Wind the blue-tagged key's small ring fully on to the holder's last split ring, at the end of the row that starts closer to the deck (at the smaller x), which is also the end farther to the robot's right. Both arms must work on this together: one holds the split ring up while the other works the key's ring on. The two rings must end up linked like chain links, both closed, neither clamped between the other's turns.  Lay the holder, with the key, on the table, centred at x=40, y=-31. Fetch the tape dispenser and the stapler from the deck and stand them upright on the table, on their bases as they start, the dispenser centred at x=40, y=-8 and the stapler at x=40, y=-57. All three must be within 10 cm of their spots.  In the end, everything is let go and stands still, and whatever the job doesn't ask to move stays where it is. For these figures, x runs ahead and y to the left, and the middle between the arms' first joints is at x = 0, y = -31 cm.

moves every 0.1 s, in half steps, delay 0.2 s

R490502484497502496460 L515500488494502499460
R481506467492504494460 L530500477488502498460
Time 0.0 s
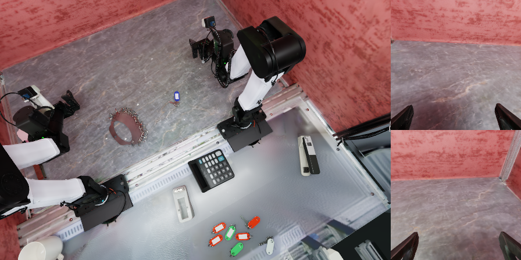C573 R504651401457522587590501544097 L366652333465532588591491540097

R469508443488508489460 L551498459478504495460
R467510433483514484460 L565496450471506494460
R484520444483518484465 L555510452471504494462
R494532447478522482484 L553530447463502492481
R495538445475526478500 L554542440455502490495
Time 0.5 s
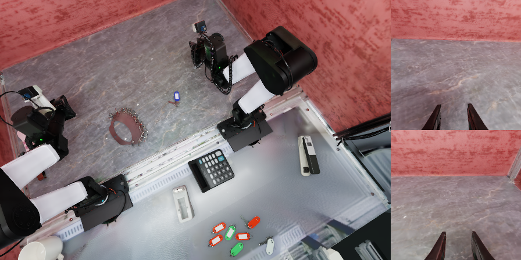C573 R494649389455527585588499547016 L374647328468537587593493537015

R484530435475526478500 L561536435454502489500
R494512461484524483500 L541522452467500494500
R502512462484528483500 L537514456467498494500
R502516454482530479500 L538510454465498493500
R484514435480526478500 L547498450466500491500
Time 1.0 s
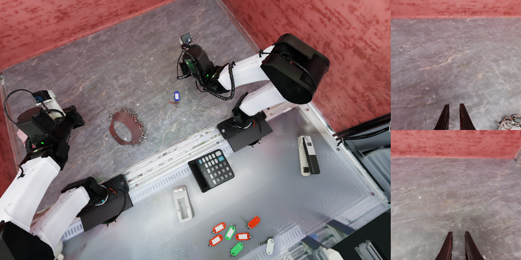C573 R489655378466543583591494541013 L385652319474556578594496535011

R483516433479528475500 L549494446465500493500
R495528432476532469500 L551500441462500491500
R507528440478530468500 L544506442461498493500
R509526439478532468500 L543504439459498492500
R511524436477532466500 L545502436456498493500
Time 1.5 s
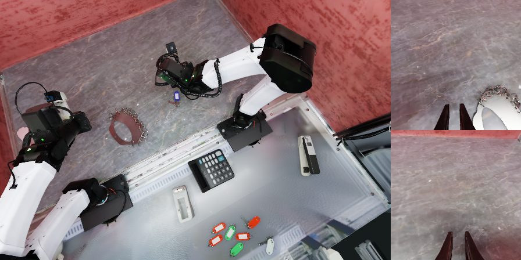C573 R478657363478559577593489535013 L397651312481572567596498529011

R514518448482526470500 L535500446464498495500
R516516448481526467500 L536502444460498495500
R517518441476526465500 L539504439454498494500
R504520432469526461500 L546498438450500492500
R505524430465526459500 L544496437448500491500
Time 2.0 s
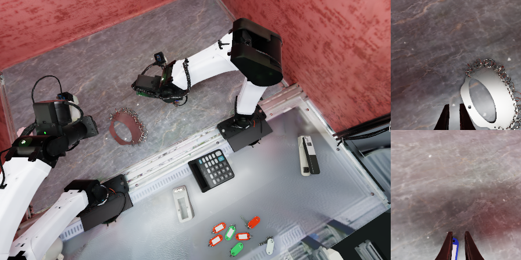C573 R473661352498572569594479525013 L407652304487587549597500525011

R520522436465528455500 L539500435446500492500
R526520441465526455500 L541500436445502489500
R534512457475520462500 L528500447459500492500
R538510461475518462500 L524496450459502492500
R538508466474516459500 L524494454459502492500
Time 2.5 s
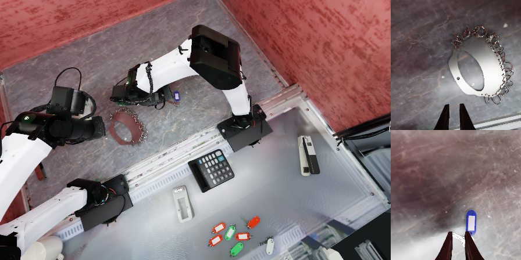C573 R467665342516583553593470519013 L414651298493597524598502522011

R531504471478514464500 L522492462465502493500
R533506477477514463500 L520492461465504493500
R540502480477514463500 L519492460463504492500
R537502486477516463500 L520490463463504492500
R537498490485512469500 L512490468471504494500
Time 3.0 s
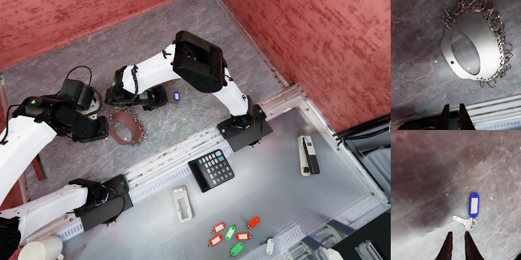C573 R467669336533587537590459517013 L419652293498600503598501520011

R538494493491506475500 L507490470481504497500
R537490494495502479500 L502488474488504498500
R531488496497502480500 L502488479489502499500
R530488498499500481500 L500490482491502500500
R530488500499500481500 L500490482491502500500
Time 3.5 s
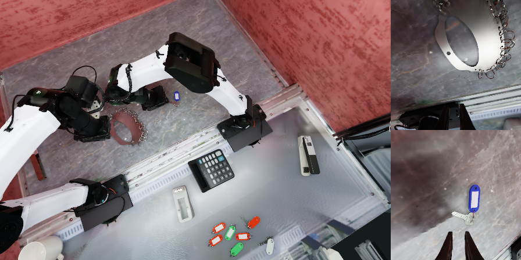C573 R468670335539587529588455516013 L420652291500600495598501519011

R527490501499500484500 L500492487493502501500
R520494501499500488500 L499496488
R512496502500500491500 L499498493
R507496504
R504498502
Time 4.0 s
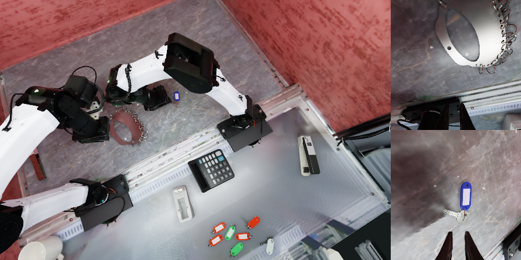C573 R471669334545585528585449516013 L420651289500600491598501518011

hold
hold
hold
R503504508492506494500
R506506514484512487500
R512514515482512486500
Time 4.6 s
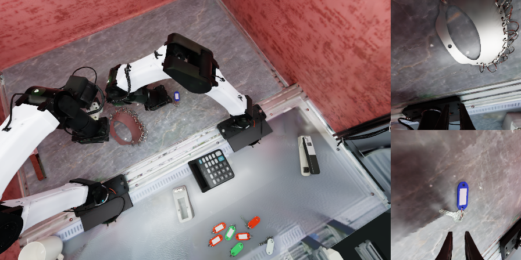C573 R472668335547584528584448516013 L420651289500600491598502518011

R520522508485508490500
R522522496489502492500
R520524492491500495500
R514524494494500499500
R509526496
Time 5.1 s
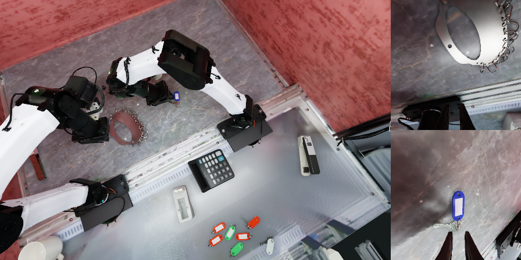C573 R474671338554582520581443514013 L420651289500600491598502518011

R504524497
R503524499497500505500
R503522499497500505500
R501516498497500505500
R496510498499500506500
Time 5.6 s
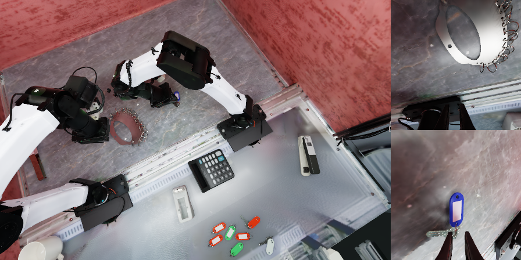C573 R477674338556581519580442515013 L420651289500600491598502518011

R495508497499500506500
R495506497499500506500
R497506496
R497504496
R495502497
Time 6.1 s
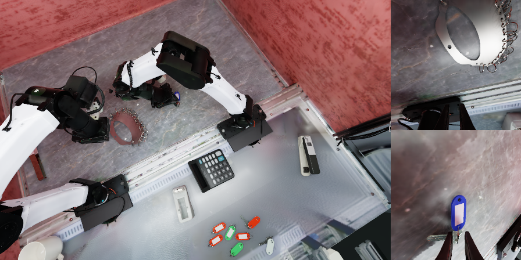C573 R477676338555581519580442515013 L420651289500600491598501518011

R493498496
R492498498
R492498498
R495498497
R496498498
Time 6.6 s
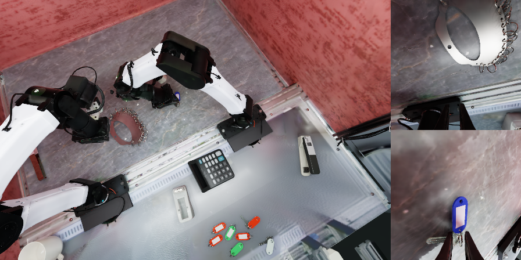C573 R477676338555582518580443515013 L420651289500600491598501518011

hold
hold
hold
hold
R502498501501500498495
R502498501501500498495
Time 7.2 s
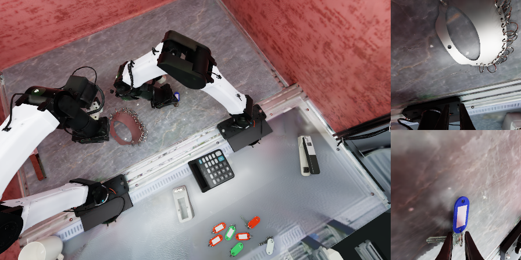C573 R477676338553583518582444515013 L420651289500600491598501518011

R502498501501500498494
hold
hold
hold
hold
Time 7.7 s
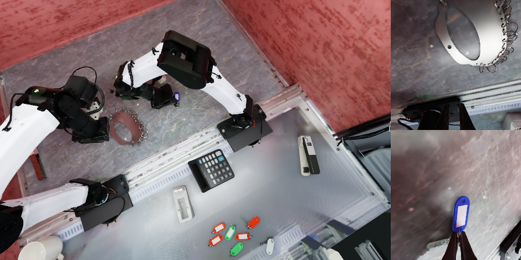C573 R477676338553583518582444515003 L420651289500600491598501518011

R504482502500498504499
R503466504500498509499
R506452505501494523499
R507446508504490536499
R509448514504488545499 L518506505
R500452522505488550499 L534512509498500499500
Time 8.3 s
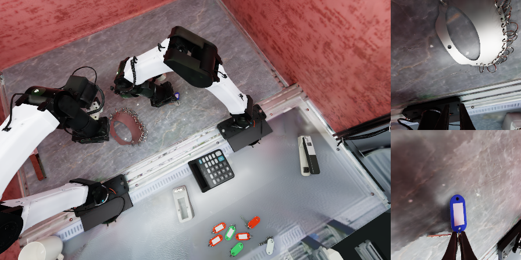C573 R479670338545587519586451517003 L420651289500600491598501518011

R496458529505488550499 L554526517496500498500
R495460531505486550499 L565536523495496497500
R490476524504488536499 L551526523499494497500
R490472524505488539499 L546534520500492496500
R490472524503486538499 L540538519503490495500
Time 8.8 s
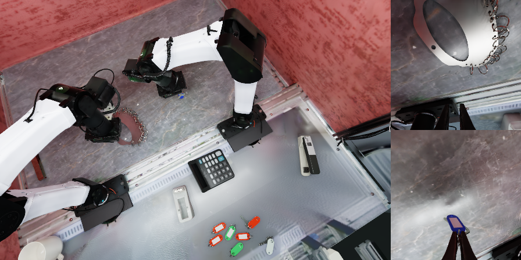C573 R483659341520595523595475521003 L429656290499599486599502513011

R495476522503488533499 L534538513500492496500
R490470524502490535499 L520538504499494497500
R488476523502488530499 L509532500498494499500
R492480520501490528499 L504528497
R488480519502490526499 L503524495
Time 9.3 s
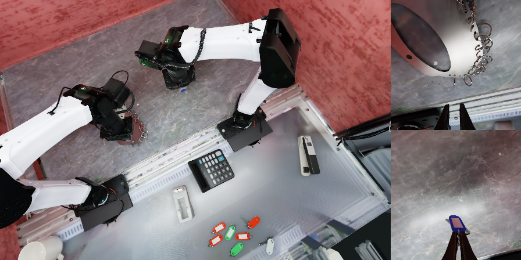C573 R486652345499597526597495525003 L435662293502599487599500515011

R482484513501490523499 L501520494
R482490513501492519499 L499514493
R482492513501492519499 L498510495
R484490514501494519499 L497508492
R484486517503494520499 L496508491
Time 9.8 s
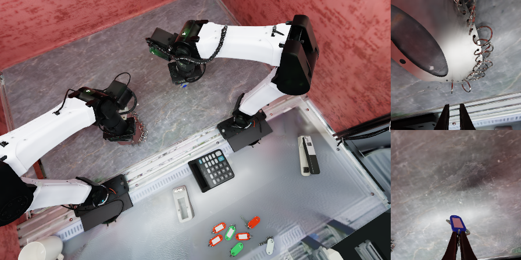C573 R488648347489596526596503528003 L436664294502599487599500516011

R483484516503494520499 L497508492
R482490513502494517499 L498504495
R479496509502494513499
R477500508503496511499
R476500508503496511499
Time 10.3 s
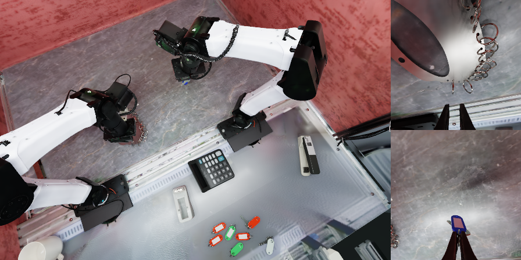C573 R489646349483595526595509529003 L436665293502599486599501517011

R476500508502496510499
R475498509503496511499
R479496509503498508499
R485498508502500505499
R493500505
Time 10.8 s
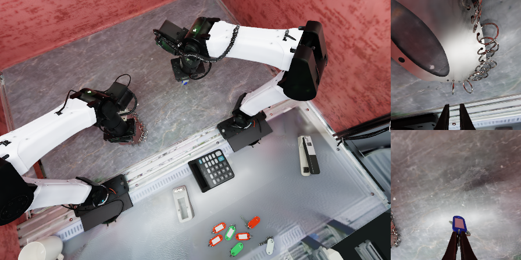C573 R487646349479594526594512531003 L436665293502599486599501517011

R496502503
hold
hold
hold
hold
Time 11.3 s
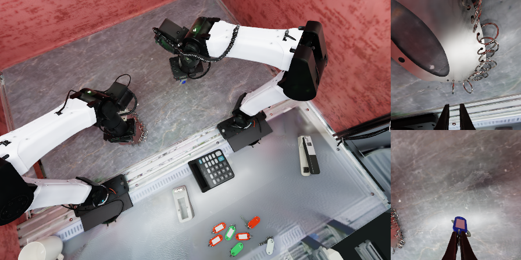C573 R486646350478594526594514531003 L436665293502599486599501517011

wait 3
L497504505500502500500
L495510509500504500500
L495518509
L498524508
L497526505
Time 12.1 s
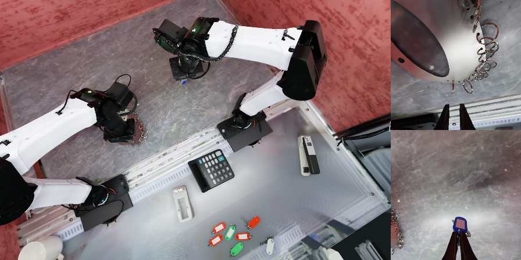C573 R486646350478594526594513531003 L436666293502599486599501516011

L498524508
L500522509
L500518509
L501518507
L499518506
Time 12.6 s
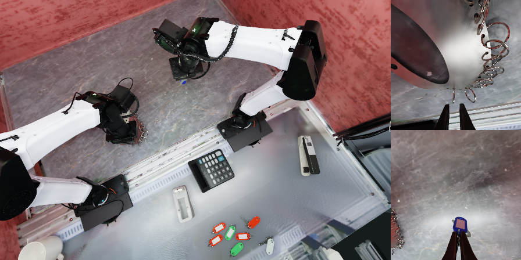C573 R486646350478594526594513531003 L435670292501599485599501515011

L500516504
L499510506
L501506507
L499504506
L499504506
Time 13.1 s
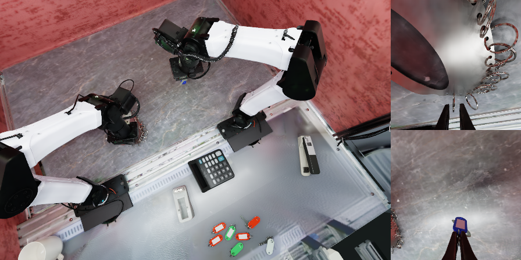C573 R487646350479594526594513531003 L435672292502599485599501515011

L498504504
L498502504
hold
hold
L498500504
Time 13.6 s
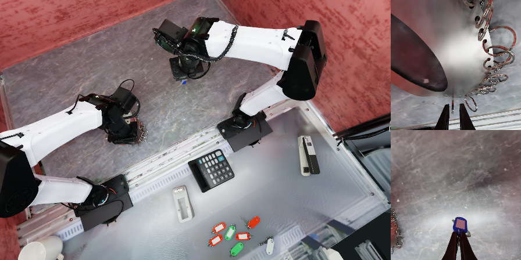C573 R487646350479594526594513531003 L436673293502599486599500515011

L499500506
L499500506
L499498506
L501496507502500501495
L502496505502500501495
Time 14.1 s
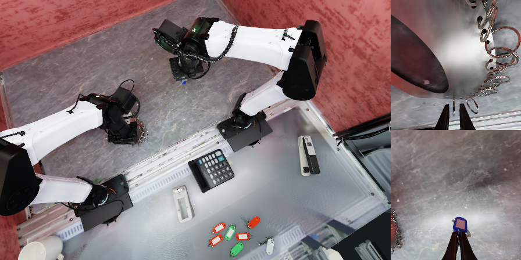C573 R487646350479594526594513531003 L435673293501599485599501515011

L503496506503500499495
L503496506
L503496506
L502496505
L502496505
R498482504501498507499 L502478510
R496466507501496514499 L501458512
R491438509503494524499 L498428517512500502499
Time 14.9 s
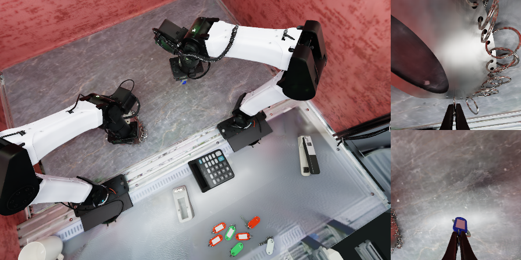C573 R487646350479594526594513531003 L435673293502599485599501515002

R486412506505488534499 L492406516520500504499
R480392503505486541499 L485384524528500508499
R479384500504482545499 L483372532533500511499
R476382494504480545499 L481370540535506511499
R474382489504480545499 L480374539534514513499
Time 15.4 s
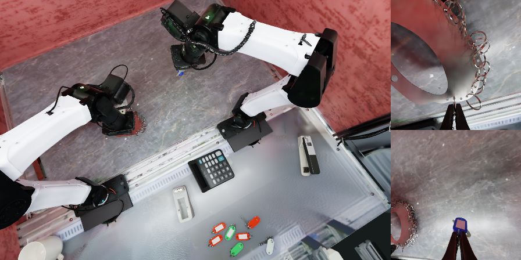C573 R485631353461588528590530532003 L437655302503600502599497514002

R471384482503478547499 L483374541535520511499
R468382479504478548499 L487374543535524511499
R467384476504478548499 L489372542538526509499
R462380473505478550499 L493368544541528508499
R459380474509480552499 L498368542543530504499
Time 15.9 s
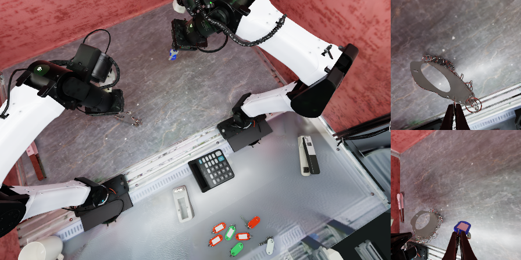C573 R482613354440575527578550537002 L436633312501597523600497505002

R455378474510482555499 L503364542546530504499
R454380471509482557499 L506368535546528502499
R454378471510482559499 L507370531547528500499
R453382469510482559499 L511376522547528497499
R453384464511482560499 L516374517548528494499
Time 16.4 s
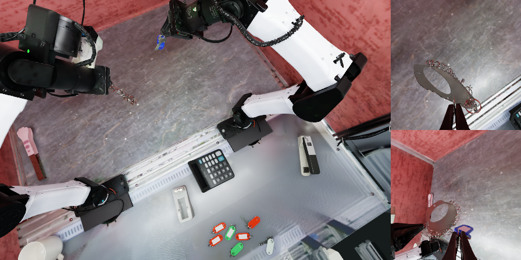C573 R476595350419555522558569543002 L439606321509587549599498485002

R452394459511482560499 L519374510550528490499
R453406457510482559499 L523370508553530485499
R454414458510484559499 L525370504546526486499
R456414459510484559499 L525368504535524489499
R469426468511490549499 L519398508524516492499
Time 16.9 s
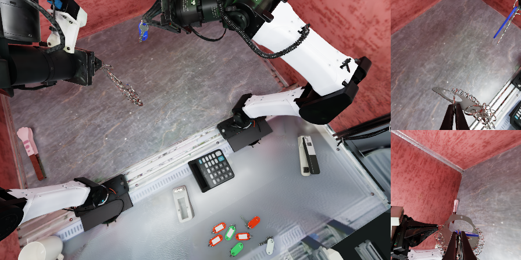C573 R467581344406528517533581549002 L441587322521574564595500469002

R474426468510490550499 L515434506514512496499
R474428464511490553499 L509466500502508501499
R470432455511490553499 L509476500
R467432451511492553499 L507480499
R480434465511496544499 L505490496
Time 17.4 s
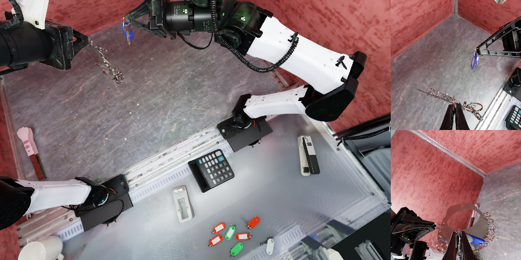C573 R460577337401507509510585551002 L443572323527567570593501463002

R484444471509500534499 L506486501506502497499
R487454473506504523499 L507482504507502495499
R485466467505502516499 L506480505509502496499
R489474474504502514499 L506480505509502496499
R492472485505504512499 L506482505507502495499
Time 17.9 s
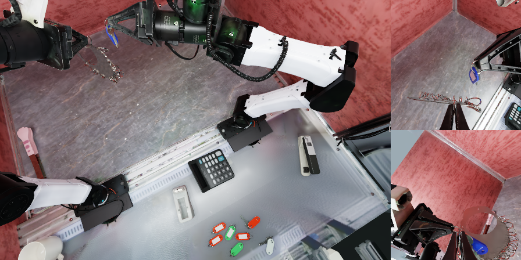C573 R455571330400493506497585553002 L443573322526568568593501463002

R495470484506504514499 L506484505506502497499
R497468480507502513499 L504488505506502497499
R498468478506500514499 L503494504
R499468481507500513499
R499466484507500513499 L498504499
